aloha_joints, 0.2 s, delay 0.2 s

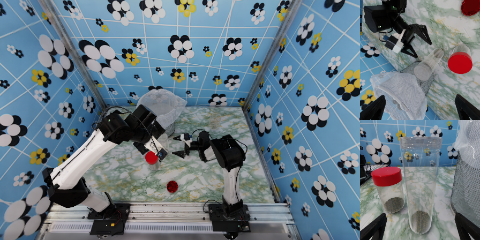R joints 20 119 44 68 -68 -8, 328 -22 104, 4 100 -5, 100 -4 0, 92. L joints -49 89 111 -81 -3 91, 239 53 317, 37 -34 -87, -56 67 -49, 92. Camera -112 -57 887, 63 0 -78, 1 -100 0
[-0.849, 1.558, 1.941, -1.421, -0.051, 1.596, 1.00, 0.351, 2.078, 0.760, 1.186, -1.190, -0.138, 1.00]

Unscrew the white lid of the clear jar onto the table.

[-0.835, 1.547, 1.958, -1.410, -0.044, 1.591, 1.00, 0.339, 2.103, 0.762, 1.198, -1.212, -0.123, 1.00]
